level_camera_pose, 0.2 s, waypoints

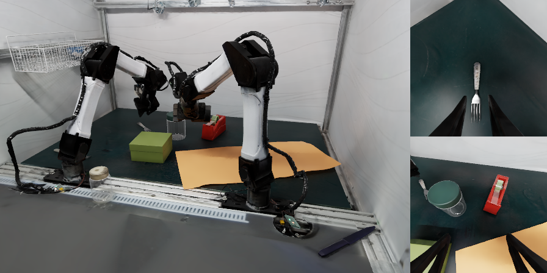R -47 364 1047, 5 61 79, 100 0 -7, 94. L -292 418 1276, -32 81 49, 82 -2 57, 39. Camera 495, 0 39 92, 100 0 0
R488591512505561579600500493094 L427605569468581549582498557039

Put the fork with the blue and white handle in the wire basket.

R488591512505562579600500494094 L426605568467581548582500557040
